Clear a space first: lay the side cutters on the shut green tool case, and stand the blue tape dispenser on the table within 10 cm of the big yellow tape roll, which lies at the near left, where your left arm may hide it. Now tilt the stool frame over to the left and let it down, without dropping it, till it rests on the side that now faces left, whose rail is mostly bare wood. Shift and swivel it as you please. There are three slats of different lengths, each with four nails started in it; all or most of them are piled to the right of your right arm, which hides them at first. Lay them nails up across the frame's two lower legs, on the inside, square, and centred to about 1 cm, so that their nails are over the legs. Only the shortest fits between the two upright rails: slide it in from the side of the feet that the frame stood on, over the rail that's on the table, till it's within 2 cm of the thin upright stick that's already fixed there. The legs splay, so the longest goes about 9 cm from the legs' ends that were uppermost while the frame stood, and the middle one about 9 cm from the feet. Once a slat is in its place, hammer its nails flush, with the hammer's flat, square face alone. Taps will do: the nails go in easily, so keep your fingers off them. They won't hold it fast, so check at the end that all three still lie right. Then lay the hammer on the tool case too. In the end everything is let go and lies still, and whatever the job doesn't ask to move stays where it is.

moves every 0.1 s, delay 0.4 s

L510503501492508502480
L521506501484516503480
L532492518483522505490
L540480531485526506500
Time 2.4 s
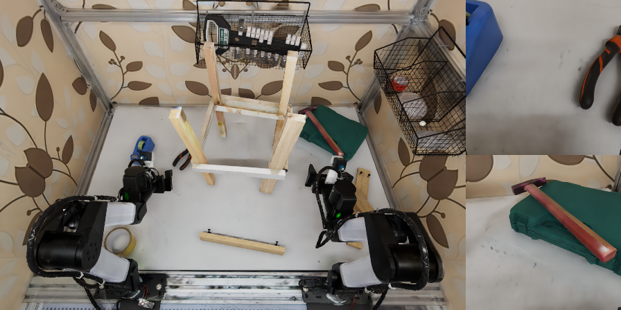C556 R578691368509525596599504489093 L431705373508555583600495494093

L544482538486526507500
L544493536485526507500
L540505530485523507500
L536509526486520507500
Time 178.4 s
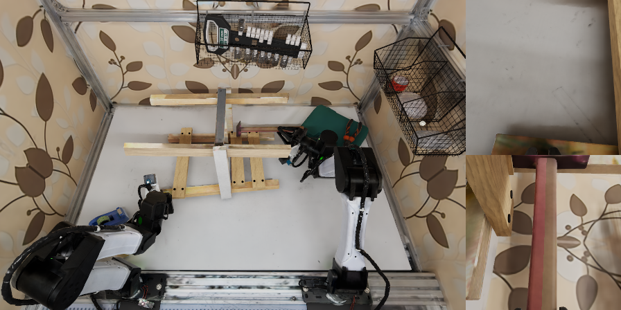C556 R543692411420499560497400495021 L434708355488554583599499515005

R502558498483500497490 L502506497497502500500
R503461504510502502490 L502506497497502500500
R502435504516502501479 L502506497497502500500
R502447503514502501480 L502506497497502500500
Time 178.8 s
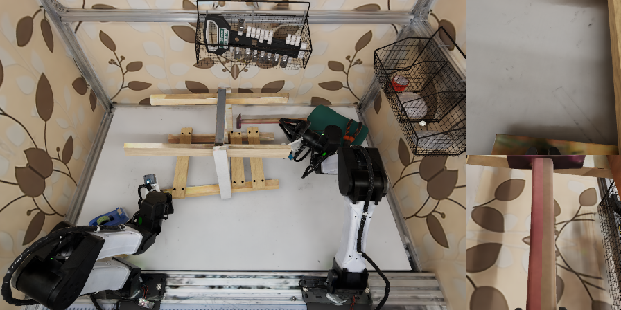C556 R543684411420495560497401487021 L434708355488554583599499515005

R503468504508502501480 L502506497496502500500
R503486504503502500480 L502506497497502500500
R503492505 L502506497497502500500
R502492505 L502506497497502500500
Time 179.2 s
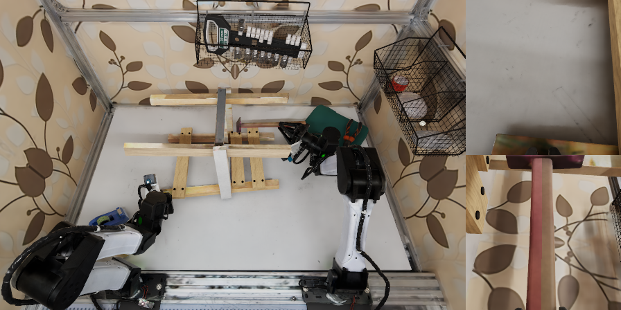C556 R543686411420496560497401490020 L434708355488554583599499515005

R502492505 L502506497497502500500
R502492505 L502506497497502500500
R502493504 L502506497497502500500
R502494502 L502506497497502500500
R501497501 L502506497497502500500
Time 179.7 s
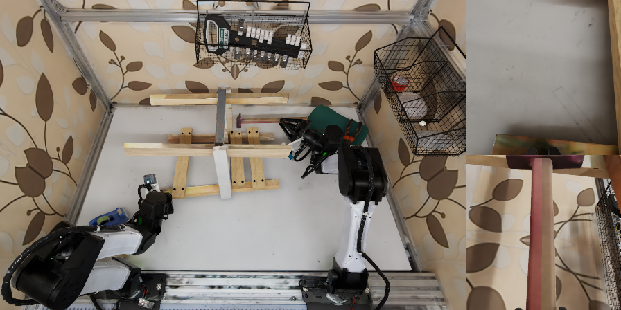C556 R543680411420492560498401484020 L434708355488554583599499515005

L502506497497502500500
L502506497497502500500
L502505497497502500500
L502506497497502500500
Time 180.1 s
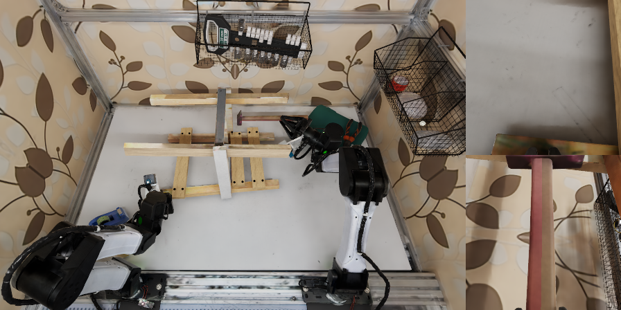C556 R543678412421492561498401483020 L434708355488554583599499515005

L502506497496502500500
R493501500500501501490 L502506497497502500500
R486501500 L502506497497502500500
R482502499 L502506497497502500500
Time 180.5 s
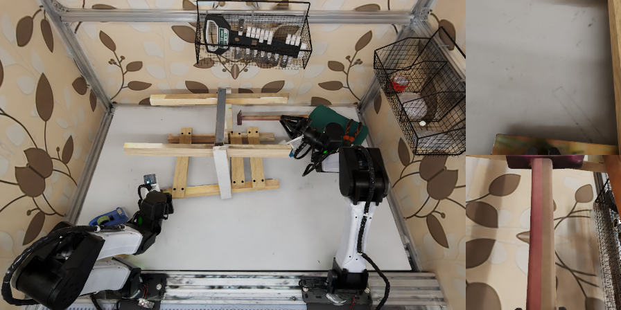C556 R543678412421492561497402483020 L434708355488554583599499515005

R480502496 L502506497497502500500
R488503496 L502506497497502500500
R495503497 L502506497497502500500
R498576492479499496490 L502506497497502500500
R496648487459498491490 L502506497497502500500
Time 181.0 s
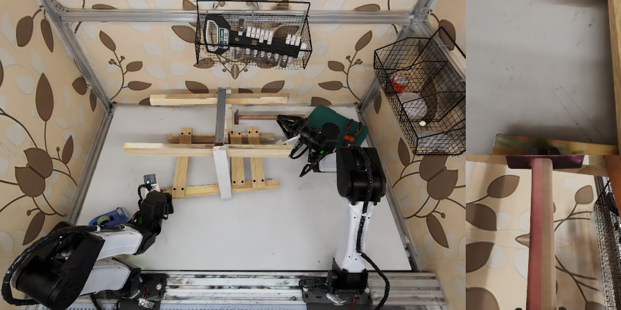C556 R540677412421491561498402483020 L434708355488554583599499515005

R498571492480499496490 L502506497497502500500
R501473495507500503490 L502506497497502500500
R500442493515499503490 L502506497497502500500
R500452494513499503490 L502506497497502500500
